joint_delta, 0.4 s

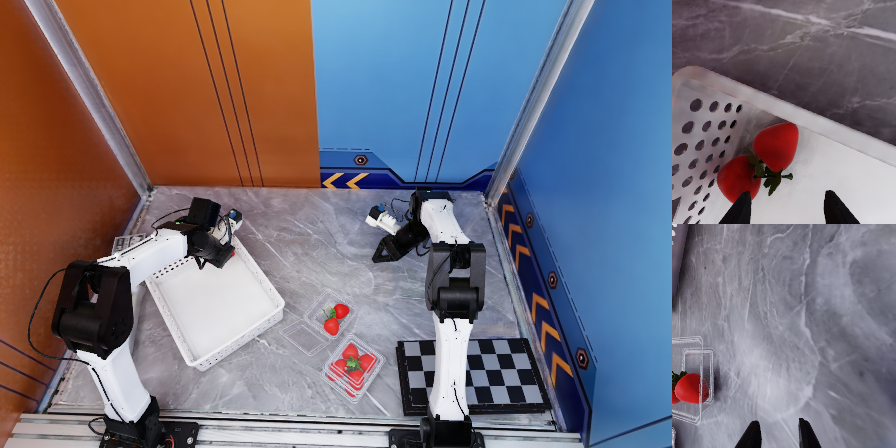R joints 1 134 113 -73 -40 -47, 438 -196 80, -6 63 -77, 72 -51 -47, 23. L joints -10 108 76 -32 -5 20, 446 236 76, 46 0 -89, -45 -86 -23, 44. Camera -141 -108 920, 64 3 -77, 3 -100 -1

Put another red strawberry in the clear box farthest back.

R500500500500500500499 L506498493518498509499
